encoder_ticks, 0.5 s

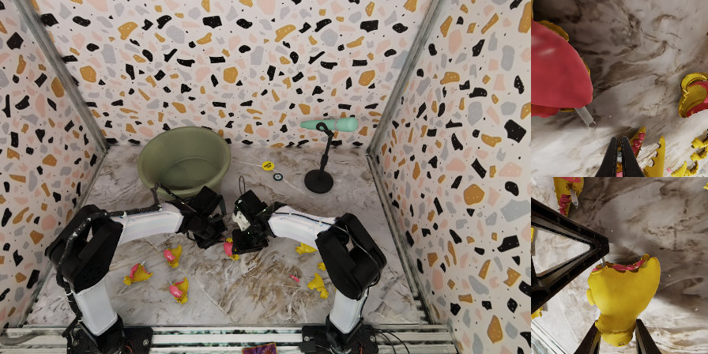R joints 41 100 62 -34 -20 24, 241 -22 53, 1 45 -90, 34 -84 -41, 31. L joints -38 105 63 -27 12 -67, 292 36 31, 17 -38 -91, 42 -81 41, 3. Camera -161 -72 876, 65 -4 -76, -2 -100 3
2514,3185,2755,1662,1824,2324,31,1621,3239,2764,1743,2180,1284,3

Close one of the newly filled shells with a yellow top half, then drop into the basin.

2511,3202,2746,1680,1816,2313,0,1621,3239,2764,1743,2180,1284,0
